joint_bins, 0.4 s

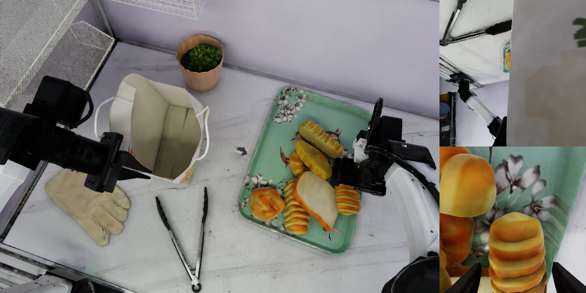R joints 5 128 106 -61 0 2, 457 -252 46, 12 1 -99, 7 -100 0, 78. L joints 1 82 85 -81 44 -90, 267 194 256, 16 -69 -70, 98 2 21, 1. Camera 144 6 789, 38 12 -92, 30 -95 0

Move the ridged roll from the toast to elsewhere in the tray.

128 130 124 134 128 128 213 128 128 128 128 128 128 0
